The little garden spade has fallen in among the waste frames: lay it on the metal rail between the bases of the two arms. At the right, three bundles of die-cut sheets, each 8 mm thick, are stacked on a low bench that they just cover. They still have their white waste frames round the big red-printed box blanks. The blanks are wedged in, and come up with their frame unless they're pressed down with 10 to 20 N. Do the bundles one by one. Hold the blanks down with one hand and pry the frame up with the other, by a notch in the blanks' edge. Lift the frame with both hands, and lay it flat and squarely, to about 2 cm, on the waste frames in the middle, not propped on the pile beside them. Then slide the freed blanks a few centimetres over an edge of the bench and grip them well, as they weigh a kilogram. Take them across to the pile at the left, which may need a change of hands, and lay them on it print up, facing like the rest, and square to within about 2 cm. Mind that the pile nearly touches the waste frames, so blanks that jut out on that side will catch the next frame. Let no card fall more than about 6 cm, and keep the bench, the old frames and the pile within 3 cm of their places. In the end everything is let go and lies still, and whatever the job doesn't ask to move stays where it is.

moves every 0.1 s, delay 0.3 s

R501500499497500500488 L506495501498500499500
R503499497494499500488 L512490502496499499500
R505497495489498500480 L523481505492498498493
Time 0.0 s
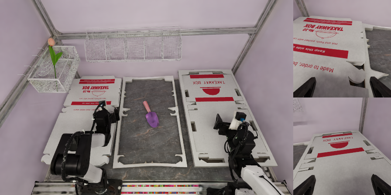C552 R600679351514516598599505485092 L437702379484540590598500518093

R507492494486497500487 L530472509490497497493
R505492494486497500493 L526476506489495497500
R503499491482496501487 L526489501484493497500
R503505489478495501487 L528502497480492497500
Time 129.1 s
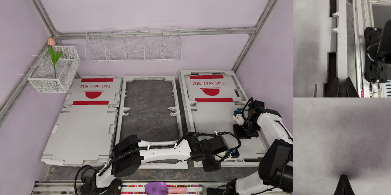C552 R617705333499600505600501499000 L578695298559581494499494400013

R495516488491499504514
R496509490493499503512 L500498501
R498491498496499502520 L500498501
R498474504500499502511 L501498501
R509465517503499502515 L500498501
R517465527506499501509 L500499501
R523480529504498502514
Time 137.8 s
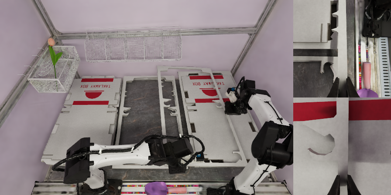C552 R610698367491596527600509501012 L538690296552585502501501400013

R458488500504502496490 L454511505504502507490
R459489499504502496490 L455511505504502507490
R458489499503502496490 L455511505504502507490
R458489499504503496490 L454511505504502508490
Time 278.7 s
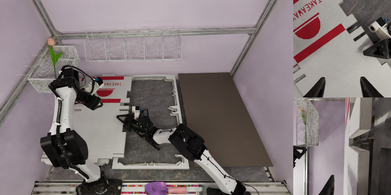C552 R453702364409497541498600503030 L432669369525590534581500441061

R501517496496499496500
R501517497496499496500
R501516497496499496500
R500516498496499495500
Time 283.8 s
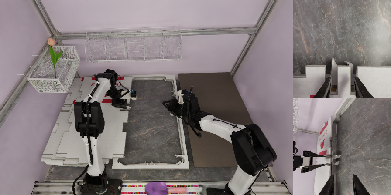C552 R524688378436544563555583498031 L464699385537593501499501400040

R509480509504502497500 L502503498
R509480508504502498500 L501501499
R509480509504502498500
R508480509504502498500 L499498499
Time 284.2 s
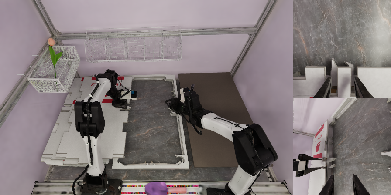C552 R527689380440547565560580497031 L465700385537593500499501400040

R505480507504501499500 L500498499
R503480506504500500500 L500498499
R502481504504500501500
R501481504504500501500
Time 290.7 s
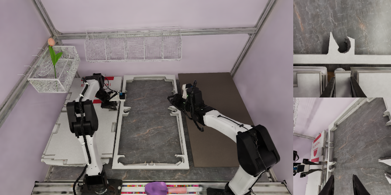C552 R530683383443547568563578500030 L448704385538593500501500400027

L486493499501502503490
L489494498
L492496498500502502490
L494497497499502501490
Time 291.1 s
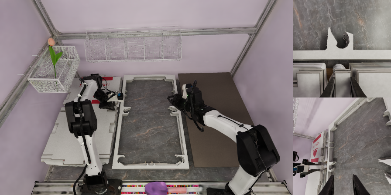C552 R530683383443547568563578500030 L446704384538593500500500400027

L494497497
L493497497
L494497497
L493497497
L493497497
L493497497
L494497497
L494497497
L495497497
L496497497
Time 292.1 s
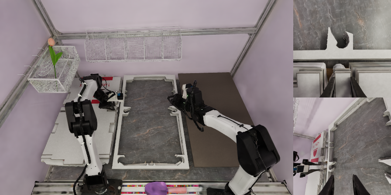C552 R530683383443547568563578500030 L445704384538593500499500400027

L497497498
L498497498
L499497499
L500497499
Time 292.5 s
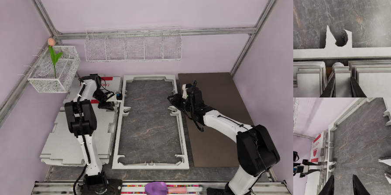C552 R530683383443547568563578500030 L444704384538593499498500400027

L501497500
L501497500
L501497500500499500514
L501498500500499500509
L501498500500499500508
L504500501
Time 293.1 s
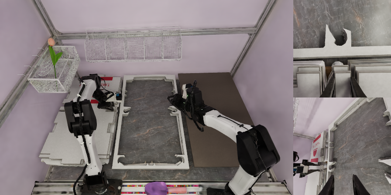C552 R530683383443547568563578500030 L444704384538593499497500400027

L505500502
L505500502
L505501502
L505500502
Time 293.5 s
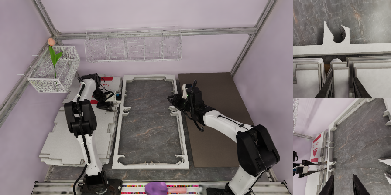C552 R530683383443547568563578500030 L443703383535594497497498400036

L504499502
L505490501
L506482501
L512466500
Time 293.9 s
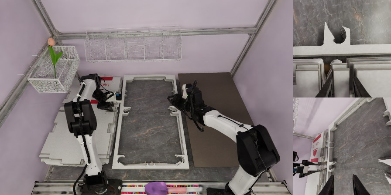C552 R530683383443547568563578500030 L443703383536593498498498400036

L518452500
L528446496503501500500
L534448491504500500500
L529459488503500500500
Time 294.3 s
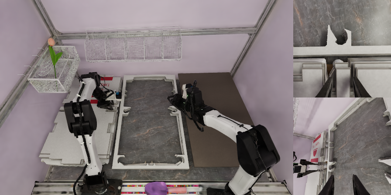C552 R530683383443547568563578500030 L444701384536593499499499400036

L521468492503499499500
L510481497
L504491498
L501495499
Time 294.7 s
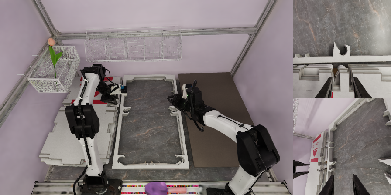C552 R530683383443547568563578500030 L453686384536593503497505400036

L501495500
L501495500
L501495500
L501496500
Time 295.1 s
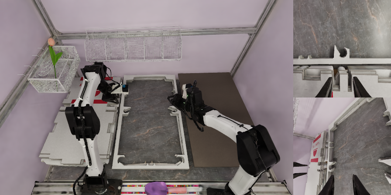C552 R530683383443547568563578500030 L456683383537593505498506400036

L500497500
L500498500
L500498500
L500498500
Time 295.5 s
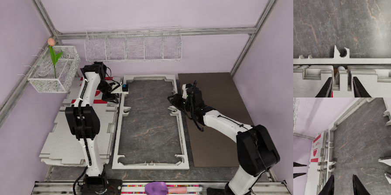C552 R530683383443547568563578500030 L456682383537593505498506400036

hold
hold
hold
hold
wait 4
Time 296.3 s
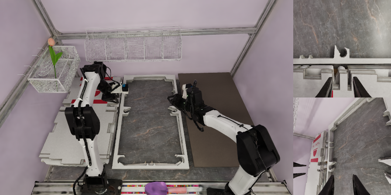C552 R530683383443547568563578499030 L456681383537593505498506400036

hold
hold
hold
hold
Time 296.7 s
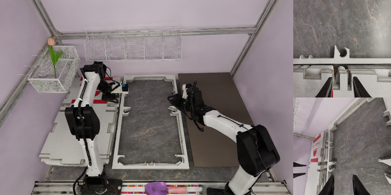C552 R530683383443547568563578500030 L456681383537593505498506400036

done
